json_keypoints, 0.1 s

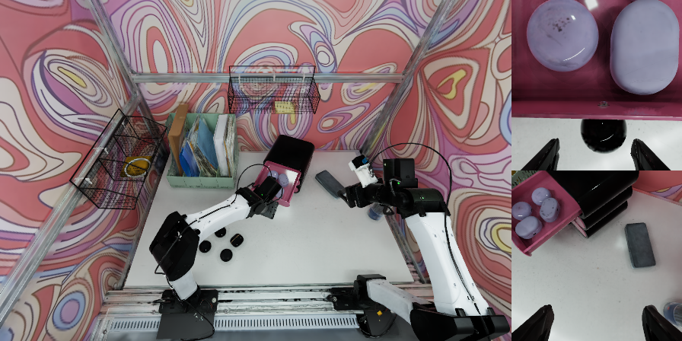R 276 -259 292, 63 26 -73, 38 -92 0, 72. L 315 29 128, 48 -17 -86, -42 -91 -5, 59. Camera -127 67 881, 64 -1 -77, -1 -100 0
{"right": {"points": [200.5, -290.5, 379.7, 258.6, -216.3, 292.2, 293.8, -301.8, 291.9]}, "left": {"points": [257.9, 49.4, 231.6, 298.9, -7.4, 126.4, 331.9, 64.5, 130.3]}}

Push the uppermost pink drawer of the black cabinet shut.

{"right": {"points": [200.5, -290.4, 379.7, 258.5, -215.9, 292.1, 294.0, -302.4, 291.9]}, "left": {"points": [258.2, 46.7, 246.1, 305.6, -18.0, 148.3, 338.9, 54.6, 149.0]}}
